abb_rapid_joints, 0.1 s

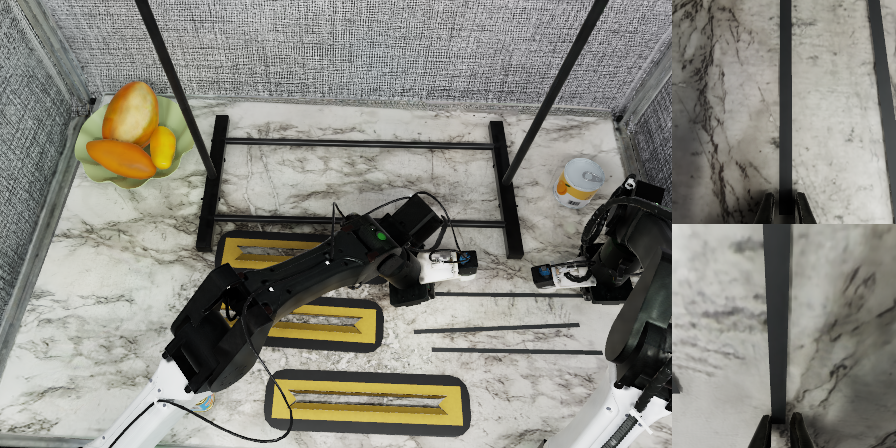R joints -25 115 77 -50 3 -115, 330 -473 13, 0 -8 -100, 100 0 0, 12. L joints -50 147 124 -41 20 34, 331 -190 14, 0 -53 -85, -100 0 0, 11. Camera -42 -30 893, 50 0 -87, 1 -100 0
T_ROB_R: MoveAbsJ [-24.9,115.3,77.1,-49.6,3.0,-115.2], vmax, fine, tool0;
T_ROB_R: g_MoveTo 11.5;
T_ROB_L: MoveAbsJ [-50.5,147.4,124.5,-40.9,19.8,34.1], vmax, fine, tool0;
T_ROB_L: g_MoveTo 10.9;

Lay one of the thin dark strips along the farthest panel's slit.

T_ROB_R: MoveAbsJ [-25.2,115.5,76.6,-49.8,2.9,-115.3], vmax, fine, tool0;
T_ROB_R: g_MoveTo 1.7;
T_ROB_L: MoveAbsJ [-50.7,147.2,124.0,-41.1,19.6,33.9], vmax, fine, tool0;
T_ROB_L: g_MoveTo 0.8;
